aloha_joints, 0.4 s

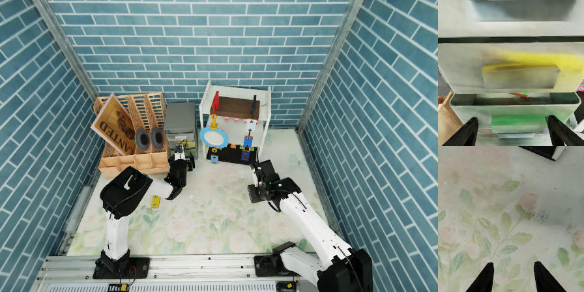R joints 21 62 51 -52 3 7, 244 -221 145, 43 11 -90, 23 -97 -1, 45. L joints -33 120 53 51 -35 -9, 479 110 91, 97 6 -21, 6 -100 1, 76. Camera -128 -60 894, 64 -1 -77, -1 -100 1
[-0.569, 2.091, 0.932, 0.894, -0.619, -0.164, 0.82, 0.367, 1.084, 0.888, -0.909, 0.056, 0.119, 0.49]

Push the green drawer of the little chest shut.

[-0.554, 2.127, 0.986, 0.882, -0.588, -0.144, 0.83, 0.371, 1.110, 0.881, -0.908, 0.063, 0.108, 0.48]
